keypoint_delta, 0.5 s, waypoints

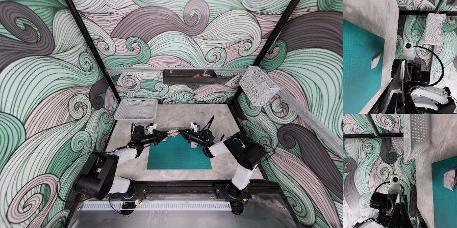R 61 646 390, -89 2 46, 1 100 -2, 0. L -35 636 354, 92 19 34, 17 -98 9, 11. Camera 800, 0 76 65, 100 0 0

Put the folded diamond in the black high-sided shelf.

R502498501501503500501494501 L443503478501494502500503501
